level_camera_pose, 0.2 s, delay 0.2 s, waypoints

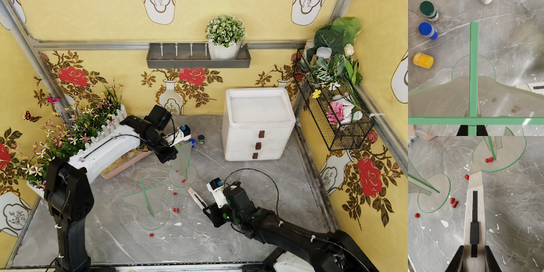R 21 824 347, -63 67 39, 74 37 56, 25. L -112 735 518, 35 92 19, 54 -3 -84, 5. Camera 894, 0 76 64, 100 -1 0
R505706337437567539574537556025 L472684380535592519554497416005

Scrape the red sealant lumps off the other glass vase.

R505705337437567539574538556000 L471680379522591534585499448000
